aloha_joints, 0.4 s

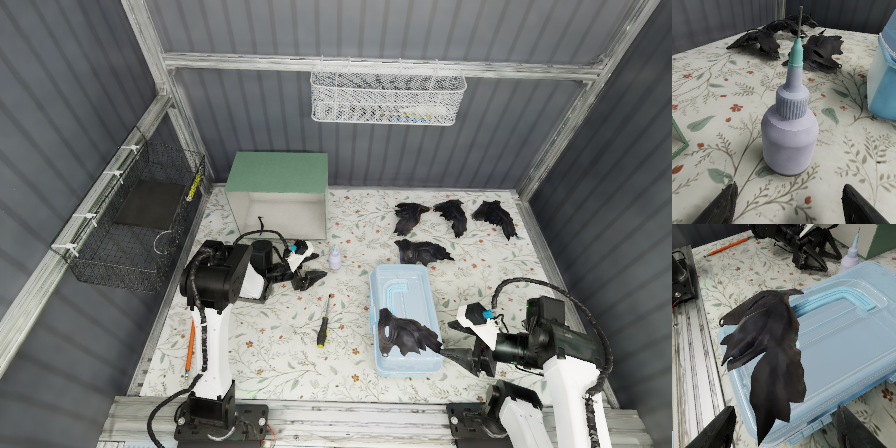R joints -21 39 34 -76 -58 -75, 131 -197 170, 34 79 -51, 89 -45 -10, 63. L joints -9 127 47 54 57 20, 404 100 30, 35 -90 -25, -93 -37 5, 65. Camera -114 58 877, 62 -1 -78, -1 -100 1
[-0.152, 2.213, 0.823, 0.934, 0.989, 0.347, 0.71, -0.359, 0.686, 0.585, -1.329, -1.020, -1.305, 0.70]

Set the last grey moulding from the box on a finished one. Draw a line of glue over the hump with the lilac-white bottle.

[-0.149, 2.243, 0.853, 0.994, 1.037, 0.350, 0.72, -0.359, 0.665, 0.574, -1.334, -1.020, -1.304, 0.68]
